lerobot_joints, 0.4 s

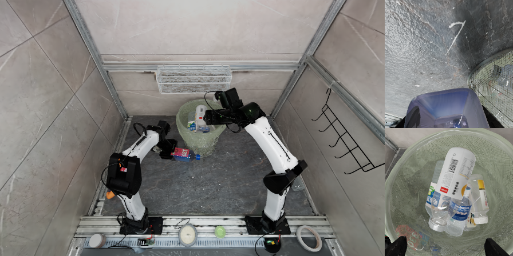R joints 33 110 131 -67 0 20, 409 -41 345, 59 37 -72, 30 -92 -24, 80. L joints -14 103 80 -59 22 -91, 339 159 115, 4 -40 -92, 97 -22 14, 59. Camera -114 57 902, 64 0 -77, 0 -100 0
{"right_j1.pos": 33.5, "right_j2.pos": 109.8, "right_j3.pos": 131.1, "right_j4.pos": -66.6, "right_j5.pos": 0.5, "right_j6.pos": 20.3, "right_grip.pos": 87, "left_j1.pos": -13.6, "left_j2.pos": 102.9, "left_j3.pos": 80.3, "left_j4.pos": -58.9, "left_j5.pos": 21.9, "left_j6.pos": -90.6, "left_grip.pos": 64}

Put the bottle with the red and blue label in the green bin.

{"right_j1.pos": 33.4, "right_j2.pos": 109.2, "right_j3.pos": 131.6, "right_j4.pos": -67.9, "right_j5.pos": 0.6, "right_j6.pos": 20.7, "right_grip.pos": 88, "left_j1.pos": -13.7, "left_j2.pos": 102.1, "left_j3.pos": 80.8, "left_j4.pos": -59.0, "left_j5.pos": 21.2, "left_j6.pos": -90.0, "left_grip.pos": 36}
